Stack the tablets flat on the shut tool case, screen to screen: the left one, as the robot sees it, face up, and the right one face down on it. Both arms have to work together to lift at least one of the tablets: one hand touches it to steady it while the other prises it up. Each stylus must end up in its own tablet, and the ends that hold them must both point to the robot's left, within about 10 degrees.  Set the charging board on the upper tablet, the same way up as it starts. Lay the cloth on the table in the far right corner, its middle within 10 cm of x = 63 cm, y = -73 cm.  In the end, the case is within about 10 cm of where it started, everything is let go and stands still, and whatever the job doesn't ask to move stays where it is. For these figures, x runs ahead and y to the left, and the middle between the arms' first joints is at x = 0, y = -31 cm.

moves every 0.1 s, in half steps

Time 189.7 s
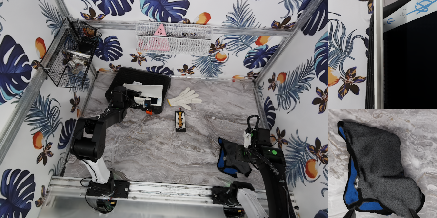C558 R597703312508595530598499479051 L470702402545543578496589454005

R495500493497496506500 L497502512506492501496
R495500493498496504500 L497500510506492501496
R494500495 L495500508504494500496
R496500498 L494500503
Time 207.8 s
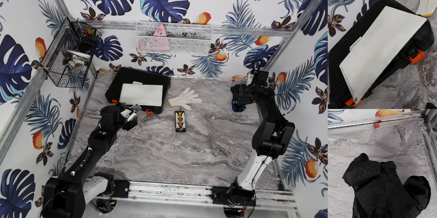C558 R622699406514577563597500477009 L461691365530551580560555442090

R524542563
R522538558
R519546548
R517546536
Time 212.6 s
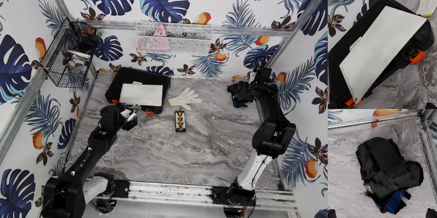C558 R623694403514579560597501476089 L461691365530551580560555442090

R492452475508500499500
R492458475508500499500
R492464475506500499500
R493468473
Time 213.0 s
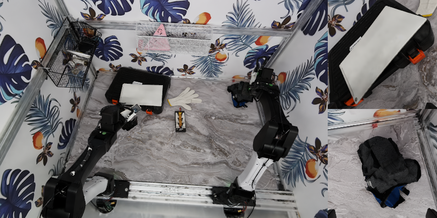C558 R622691401515578561597501475089 L461691365530551580560555442090

R494466479506500499500
R496468483506500499500
R495472485
R495476487
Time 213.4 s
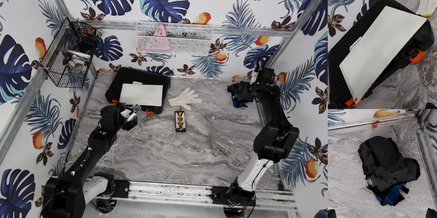C558 R622690400515578561597501475089 L461691365530551580560555442090

R497476488
R497474492
R498480498
R500494500
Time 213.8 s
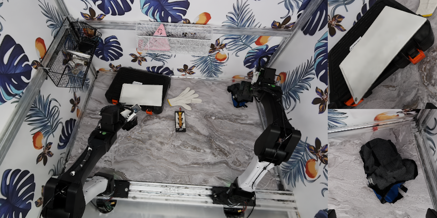C558 R621686398515576563597501475089 L461691365530551580560555442090

R500504502
R500506502
R500506502
R500504502
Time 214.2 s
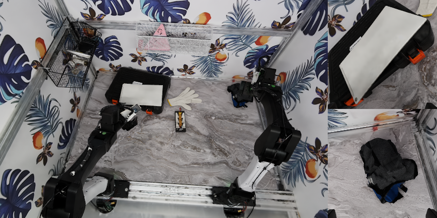C558 R621686398515576563597501475089 L461691365530551580560555442090

R500504502
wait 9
R492506503
R465512505500498498500
R427522507500496496500
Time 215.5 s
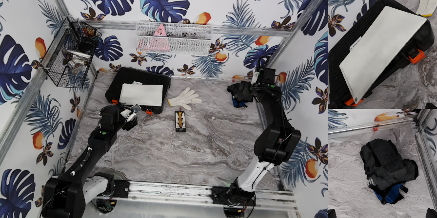C558 R620688399515576563597501475089 L461691365530551580560555442090

R379534506500492496500
R339534500503490492500
R316524488511490491500
R308514471519492490500
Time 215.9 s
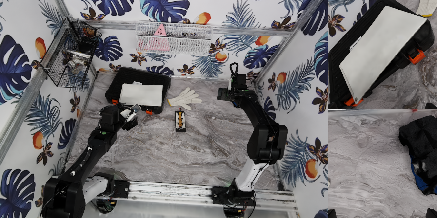C558 R596699398511579560599498484089 L461691365530551580560555442090

R304512452525494490500
R308510435529496493500
R317512415533498495500
R335510399534498499500
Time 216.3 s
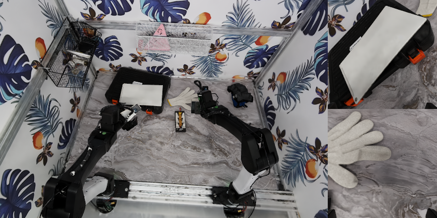C558 R555709382506574567600494498089 L461691365530551580560555442090

R358504389536500504500
R383496386537500508500
R408490390537502510500
R434488399537504512500
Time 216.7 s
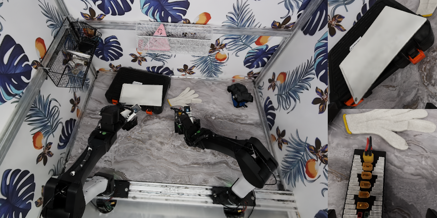C558 R535714362500567574600494506089 L461691365530551580560555442090

R456484417533504513500
R474480439527506513500
R489476467523508512500
R499472490517510510500
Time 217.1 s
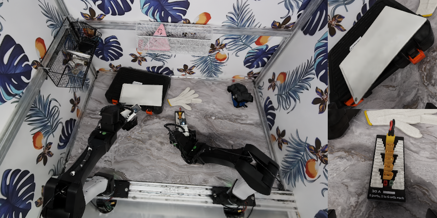C558 R527715349494558581600498509089 L461691365530551580560555442090

R506476501514510505500
R508478503510508503500
R508482501508506501500
R508484499506504501500
